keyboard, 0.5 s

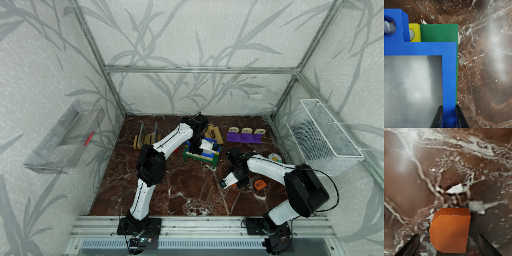R 248 858 330, 1 100 0, -47 0 88, 64. L 49 754 450, 25 97 -3, -28 4 -96, 12. Camera 886, 1 77 64, 100 -1 0

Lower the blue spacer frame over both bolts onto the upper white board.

R> f7 L> a1 f1 s1 x12
